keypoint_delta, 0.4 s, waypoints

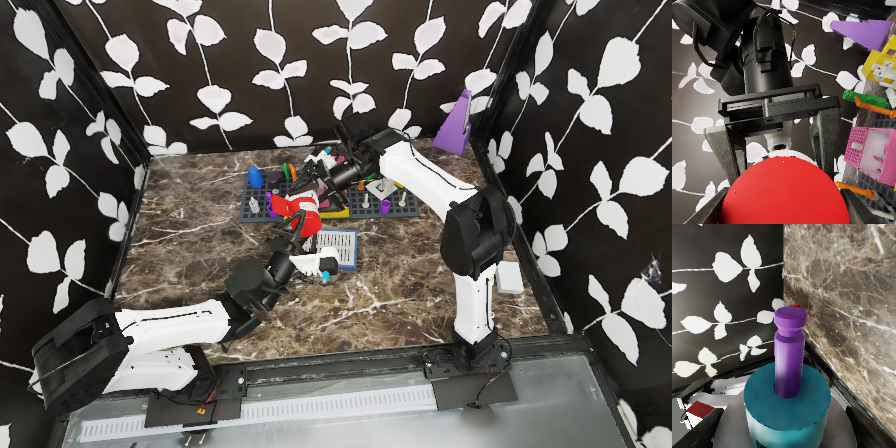R -83 630 476, -85 43 -30, 44 90 3, 75. L -70 626 411, 45 -10 89, 29 96 -4, 64. Camera 880, -1 84 55, 100 1 0

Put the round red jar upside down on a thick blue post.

R501500502518537500481463498 L502499494488463501513541498
